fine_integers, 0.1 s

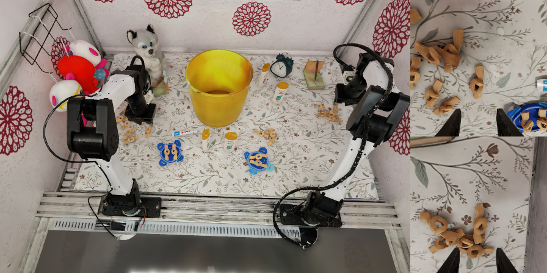R 440 -476 66, 15 -5 -99, -7 -100 4, 37. L 307 297 70, 0 0 -100, -10 -99 0, 39. Camera -190 34 873, 49 3 -87, 5 -100 -1
44034,-47646,6577,30832,-1057,2308,3721,30705,29733,6953,-31366,1605,66,3888

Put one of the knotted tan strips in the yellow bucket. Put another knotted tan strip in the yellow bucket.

44384,-48041,3956,30736,-1042,2340,3716,30743,29941,3974,-31368,1608,33,3920
